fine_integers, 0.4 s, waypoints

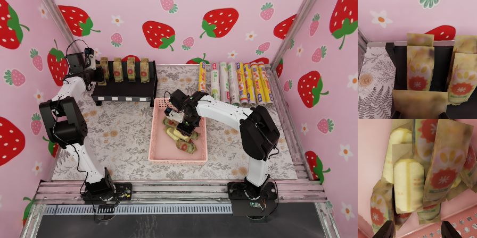R 260 -35 84, 10 9 -99, 86 -51 4, 55. L 546 400 170, 80 -4 -60, -4 -100 0, 32. Camera -167 -3 889, 51 1 -86, -1 -100 -1
25980,-3458,8365,-27003,-15391,-1970,5460,54554,40039,17015,27938,-601,13906,3197

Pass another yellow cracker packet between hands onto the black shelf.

24964,-4399,9018,-26339,-15257,-2078,5352,54554,40034,17023,27940,-603,13908,3034
